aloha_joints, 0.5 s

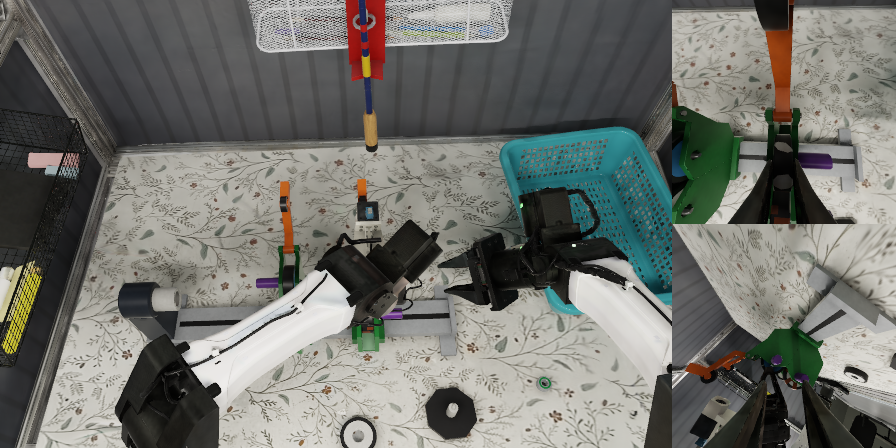R joints 8 97 67 -31 -42 81, 364 -127 147, 22 73 -65, -80 -25 -55, 36. L joints -48 117 99 -52 -27 -45, 371 3 144, 55 6 -83, 4 -100 -5, 18. Camera -16 -7 924, 53 7 -85, 2 -100 -7
[-0.843, 2.045, 1.731, -0.901, -0.475, -0.781, 0.20, 0.139, 1.692, 1.166, -0.543, -0.740, 1.420, 0.39]

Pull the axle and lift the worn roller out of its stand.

[-0.880, 2.123, 1.840, -0.911, -0.467, -0.821, 0.16, 0.192, 1.762, 1.154, -0.409, -0.779, 1.835, 0.40]
